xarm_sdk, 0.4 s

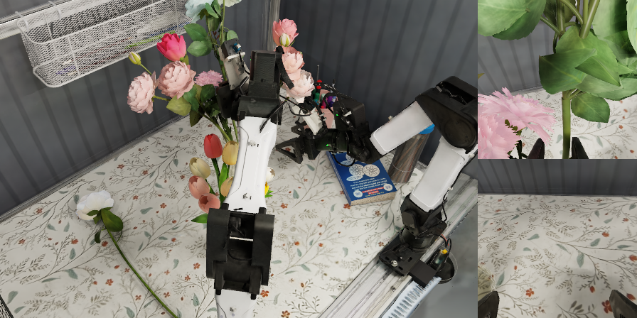R 387 -280 109, 88 30 -37, 27 -95 -14, 93. L 456 -125 315, 88 -25 -39, -27 -96 1, 22. Camera -115 385 891, 50 -48 -72, -69 -72 0
right.set_servo_cartesian([387.4, -279.9, 109.1, -159.4, -66.7, -3.4])
right.set_gripper_position(850)
left.set_servo_cartesian([456.1, -124.8, 315.3, 178.1, -66.9, -14.0])
left.set_gripper_position(201)

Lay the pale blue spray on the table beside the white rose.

right.set_servo_cartesian([387.5, -279.9, 109.3, -159.5, -66.7, -3.4])
left.set_servo_cartesian([464.9, -132.6, 293.8, 181.6, -64.8, -18.3])
left.set_gripper_position(0)
